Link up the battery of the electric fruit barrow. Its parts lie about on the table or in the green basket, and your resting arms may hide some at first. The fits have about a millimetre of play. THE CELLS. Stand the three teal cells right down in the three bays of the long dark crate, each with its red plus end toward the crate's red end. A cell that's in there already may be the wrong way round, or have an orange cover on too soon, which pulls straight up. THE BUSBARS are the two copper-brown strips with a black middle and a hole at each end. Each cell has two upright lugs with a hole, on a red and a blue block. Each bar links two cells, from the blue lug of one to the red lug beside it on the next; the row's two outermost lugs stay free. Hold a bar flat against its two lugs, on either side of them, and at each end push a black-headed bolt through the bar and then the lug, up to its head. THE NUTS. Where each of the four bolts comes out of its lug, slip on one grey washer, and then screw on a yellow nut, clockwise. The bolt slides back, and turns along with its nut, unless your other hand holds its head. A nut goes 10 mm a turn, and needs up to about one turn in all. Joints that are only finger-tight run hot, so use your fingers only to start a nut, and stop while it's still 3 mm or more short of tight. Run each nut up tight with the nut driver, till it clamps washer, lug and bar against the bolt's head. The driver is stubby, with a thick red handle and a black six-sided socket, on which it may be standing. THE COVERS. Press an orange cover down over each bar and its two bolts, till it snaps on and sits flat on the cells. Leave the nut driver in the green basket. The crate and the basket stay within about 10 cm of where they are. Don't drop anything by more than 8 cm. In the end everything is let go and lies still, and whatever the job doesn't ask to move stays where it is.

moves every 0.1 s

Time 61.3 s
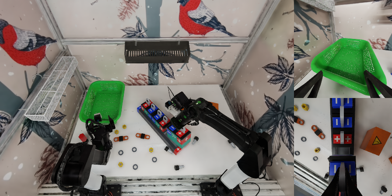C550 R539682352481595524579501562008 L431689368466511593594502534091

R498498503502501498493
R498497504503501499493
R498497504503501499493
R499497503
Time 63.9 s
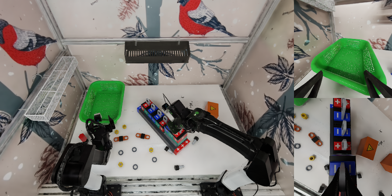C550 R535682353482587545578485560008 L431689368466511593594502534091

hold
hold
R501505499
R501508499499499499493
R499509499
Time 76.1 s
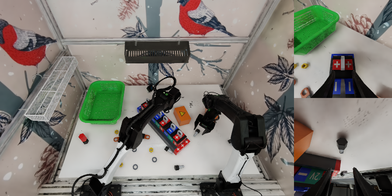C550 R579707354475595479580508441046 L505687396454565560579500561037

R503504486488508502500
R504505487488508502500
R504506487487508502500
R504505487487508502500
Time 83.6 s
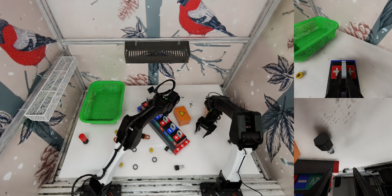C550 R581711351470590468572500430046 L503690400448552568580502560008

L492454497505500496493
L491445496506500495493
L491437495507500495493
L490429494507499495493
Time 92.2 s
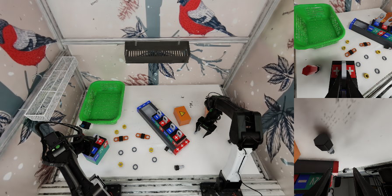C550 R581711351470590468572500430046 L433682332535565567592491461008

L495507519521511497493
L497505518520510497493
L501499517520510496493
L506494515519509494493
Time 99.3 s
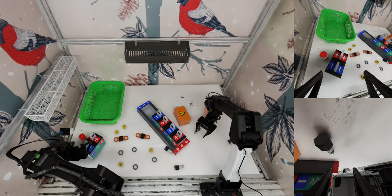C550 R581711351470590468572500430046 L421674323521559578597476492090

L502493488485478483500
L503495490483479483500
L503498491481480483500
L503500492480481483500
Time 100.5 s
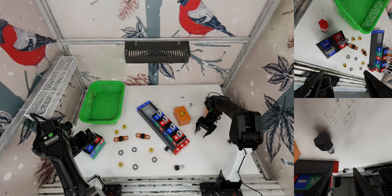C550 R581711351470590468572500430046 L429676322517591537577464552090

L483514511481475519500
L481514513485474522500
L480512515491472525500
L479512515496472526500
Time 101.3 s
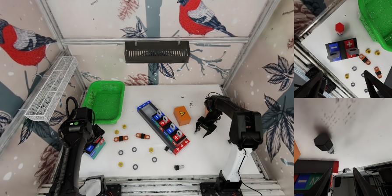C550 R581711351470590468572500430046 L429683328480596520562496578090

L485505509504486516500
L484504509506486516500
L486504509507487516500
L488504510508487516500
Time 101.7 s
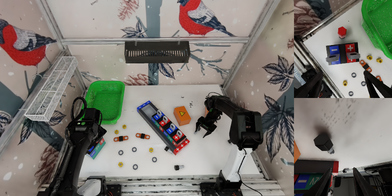C550 R581711351470590468572500430046 L428685330469593521555499583090

L488502510508487516500
L487500508507489513500
L487499506505492511500
L487499504503494509500
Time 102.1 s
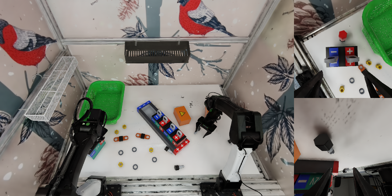C550 R581711351470590468572500430046 L428686331462590523549498587090

L488499503502496508500
L490499503502497507500
L490499502501498507500
L492499502501498506500
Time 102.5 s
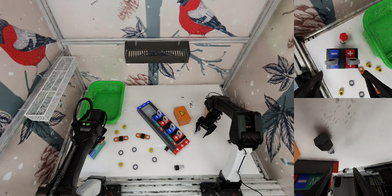C550 R581711351470590468572500430046 L426686332459588523547499588090

L494499501500499505500
L496499501500499503500
L498500500
hold
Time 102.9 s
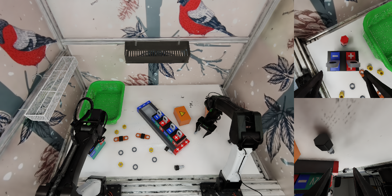C550 R581711351470590468572500430046 L425686332455586523546500589090

hold
hold
hold
L497508501
L493514502499501500500
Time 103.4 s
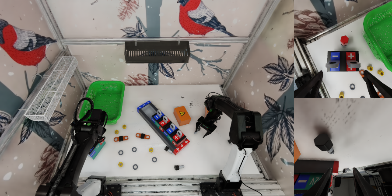C550 R581711351470590468572500430046 L425687332455586523546501589090

L494513502
L495511505
L496510506
L496508505
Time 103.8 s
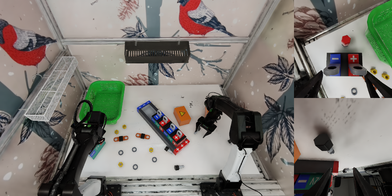C550 R581711351470590468572500430046 L423691332454586522546501589090

L497508505
L498507505
L498509504
L498509504
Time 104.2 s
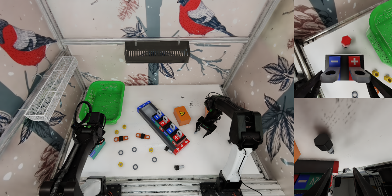C550 R581711351470590468572500430046 L422693333454586522546502589090

L498509505
L498509505
L499507504
L500505503
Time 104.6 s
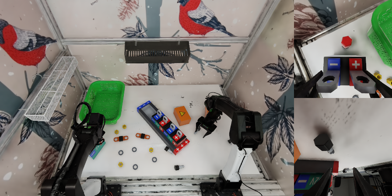C550 R581711351470590468572500430046 L421696333454586522546502589090

L501502503
L502502502
L502501502
L502502502
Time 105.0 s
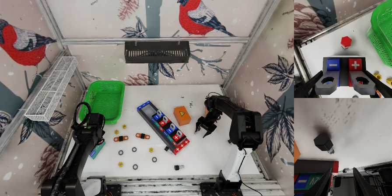C550 R581711351470590468572500430046 L421696334454586523546501589090

L502501501
L501501501
hold
hold
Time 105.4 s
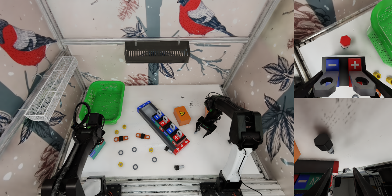C550 R581711351470590468572500430046 L421696334456587523547501588090

L500500501500500500460
L500500500500500500460
L500499500500500500460
L500500500500500500460
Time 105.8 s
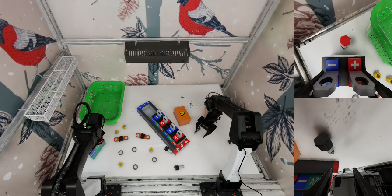C550 R581711351470590468572500430046 L421696334456587523548501588084

L500500500500500500460
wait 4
L500492500
L500485500
L500479500
L500472501
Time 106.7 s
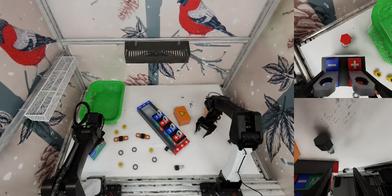C550 R581711351470590468572500430046 L422696333457588521548502588084

L498466503502499502490
L496462506504499503490
L495468507505499504490
L495476506505499504490
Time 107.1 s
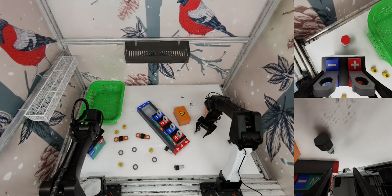C550 R581711351470590468572500430046 L422690333459589520548503588084

L495482505505499504490
L495483505505499504490
L495482507506499504490
L495483508506499504490
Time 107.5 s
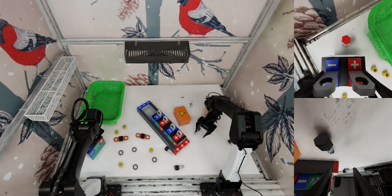C550 R581711351470590468572500430046 L422689333459589520548503588084

L495486506505499504490
L495491503504499503490
L496495501502499503490
L497497501
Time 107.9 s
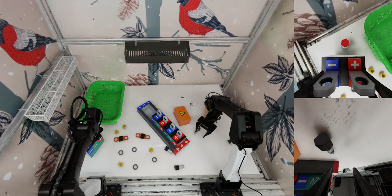C550 R581711351470590468572500430046 L421686334456587522548502588084

L499498501
hold
hold
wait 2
L511483509500508498490
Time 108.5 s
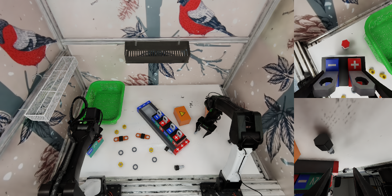C550 R581711351470590468572500430046 L421685334455587522547502588084

L522466516499517497490
L532453522497524496490
L537454523494528495490
L539469518490529495490
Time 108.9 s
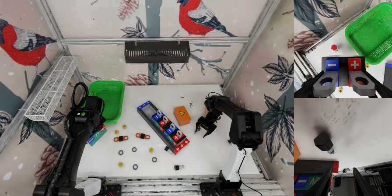C550 R581711351470590468572500430046 L428667343461585535564498577084

L540482514487530495490
L541493513487530495490
L543497516488531495490
L544500519490531494490
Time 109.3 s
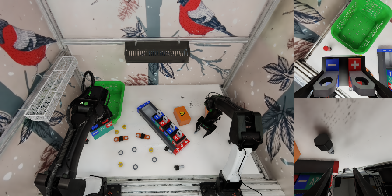C550 R581711351470590468572500430046 L438660349472588538582502557084

L546502522492532494490
L547504523493532494490
L549506524494532494490
L550508526495533494490
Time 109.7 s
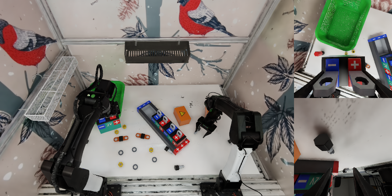C550 R581711351470590468572500430046 L449659356484591539595504532084

L551509527497533493490
L552510529498533493490
L553509531500533492490
L543507524501525492490
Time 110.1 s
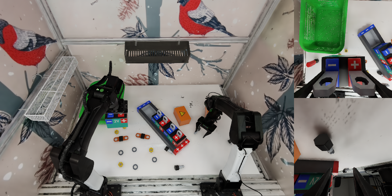C550 R581711351470590468572500430046 L459662362494592538600504507084

L543506525502525492490
L546506525502527492490
L540504522502523492490
L545506525503525491490
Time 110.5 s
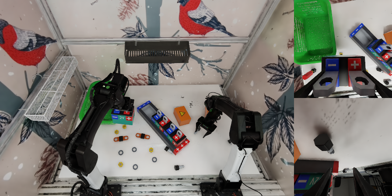C550 R581711351470590468572500430046 L467663369503592539599503487084

L548505526503526491490
L542503522503522491490
L547503525504525491490
L549504525504527490490
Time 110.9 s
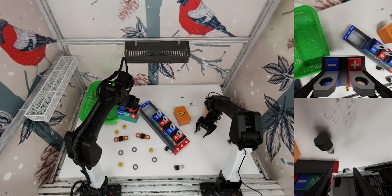C550 R581711351470590468572500430046 L475665375510592539595502470084

L543502521504523491490
L548503523505525490490
L551503523505527490490
L545500520504524490490
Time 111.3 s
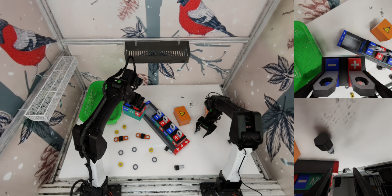C550 R581711351470590468572500430046 L484667382519590538587503451084

L547501521505524489490
L545501518505524489490
L545500518505524489490
L540498514505520489490
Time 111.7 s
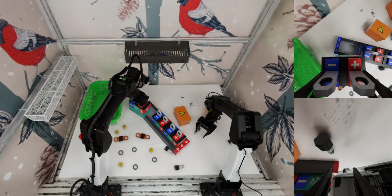C550 R581711351470590468572500430046 L491669388526589537578503438084

L538497511504518489490
L535496509504517489490
L535495509504516489490
L533498507503515489490
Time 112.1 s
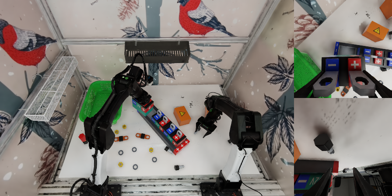C550 R581711351470590468572500430046 L495670391530588537572505431084

L532498506502514490490
L532497507502514489490
L531496507503513489490
L530497504502513489490
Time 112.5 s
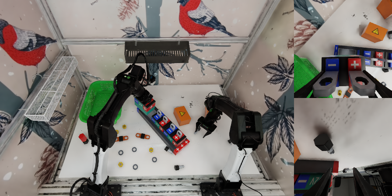C550 R581711351470590468572500430046 L498670393532587537568506427084

L528497503501512489490
L527496503501511489490
L525496501501510489490
L523496498500509490490
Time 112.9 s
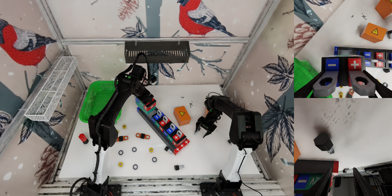C550 R581711351470590468572500430046 L499670394533587537566507425084

L523496498500509490490
L523496498500508489490
L521496499500508490490
L518496499500506491490
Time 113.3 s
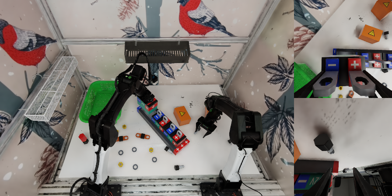C550 R581711351470590468572500430046 L502670394538585536563505423084

L514498499499505493490
L510498498499503494490
L506498498499502496490
L503497499
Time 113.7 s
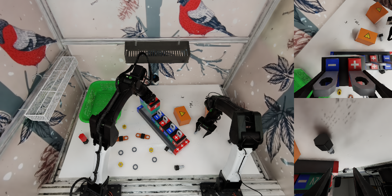C550 R581711351470590468572500430046 L505670394543583534561501420084

L501498499
hold
hold
hold
L500502502498500503490
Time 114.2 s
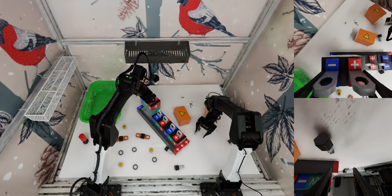C550 R581711351470590468572500430046 L505669394544583534560501420084

L502505505496501506490
L499514506496500503490
L494525501496500501490
L489528493494500501490
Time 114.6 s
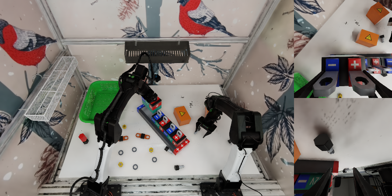C550 R581711351470590468572500430046 L507676397543585531559499420084

L490516492497500498490
L492494498504500493490
L495487498506500491490
L496481499506500492490
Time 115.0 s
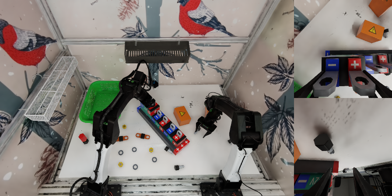C550 R581711351470590468572500430046 L505684395545585527559494420084

L497481500506500492490
L496484499505500492490
L494489496504500492490
L493489496503500492490
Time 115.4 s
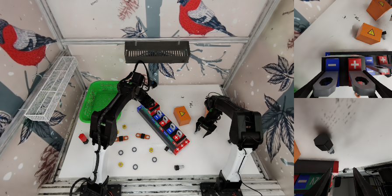C550 R581711351470590468572500430046 L505685396550582529559493419084

L494488497503499492490
L496488497503499494490
L497488497502499496490
L498487497502499497490
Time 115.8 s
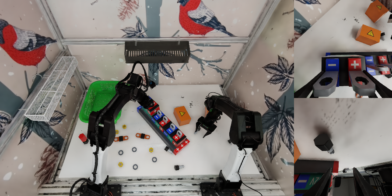C550 R581711351470590468572500430046 L504685396552580530558492419084

L498487496501499497490
L497488496
L497488496
L497488496
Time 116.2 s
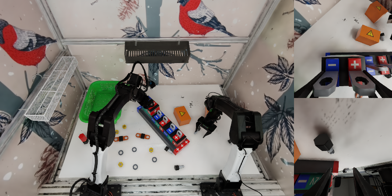C550 R581711351470590468572500430046 L504684396553579530559492419084

L498488497
L499491498
L500496499
hold
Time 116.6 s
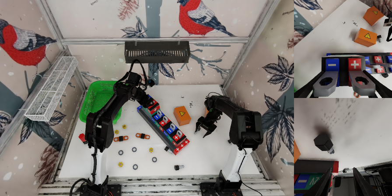C550 R581711351470590468572500430046 L504681395555577532559492419084

L500505500
L499505500
L500508500500501501490
L501511500
L499512500
